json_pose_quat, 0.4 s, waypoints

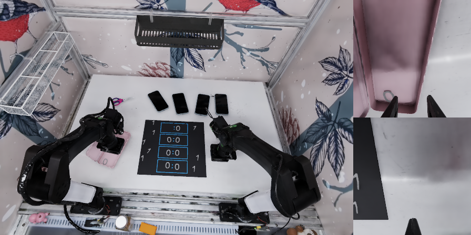R 207 -208 66, -1 0 -100, 1 -100 0, 0. L 225 269 55, 2 3 -100, -15 -99 -3, 35. Camera -113 -13 872, 55 1 -83, 5 -100 2
{"right": {"position": [0.207, -0.208, 0.066], "rotation": [0.002, 1.000, 0.007, -0.005], "gripper": 0.000}, "left": {"position": [0.225, 0.269, 0.055], "rotation": [0.016, -0.997, 0.074, -0.008], "gripper": 0.035}}

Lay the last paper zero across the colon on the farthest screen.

{"right": {"rotation": [0.002, 1.000, 0.008, -0.005]}, "left": {"position": [0.187, 0.317, 0.038], "rotation": [0.003, -0.991, 0.136, 0.000]}}
